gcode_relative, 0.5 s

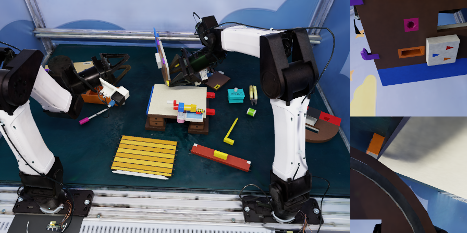R 370 7 143, -7 81 -58, -91 -30 -30, 41. L 359 144 207, 54 -83 12, 36 10 -93, 56. Camera -296 -34 686, 67 3 -74, 4 -100 0

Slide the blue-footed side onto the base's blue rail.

T1 G91 G1 X-7.6 Y5.4 Z4.2 A1.2 B0.5 C1.1 S0.0
T2 G91 G1 X0.9 Y-1.5 Z0.6
